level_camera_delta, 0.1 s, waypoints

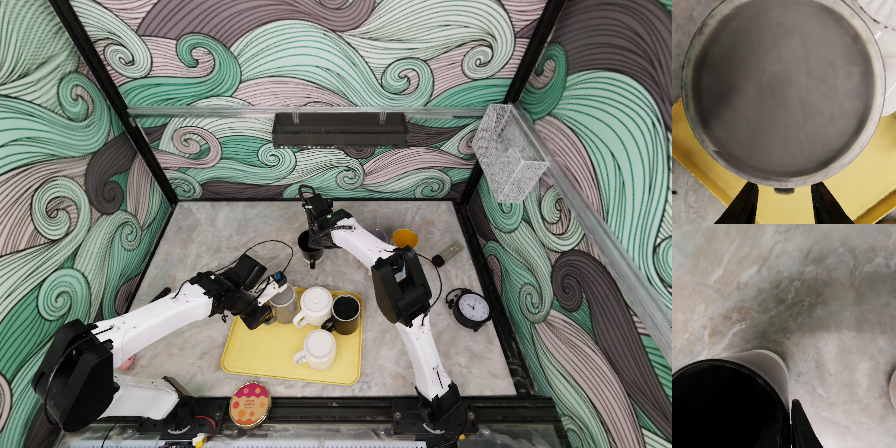R -38 802 607, -10 87 48, 99 11 0, 8. L -199 807 366, 23 95 22, 67 1 -74, 40. Camera 898, 0 76 65, 100 0 0

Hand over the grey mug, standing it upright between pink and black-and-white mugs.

R504512493497500498492 L505510503499502499499
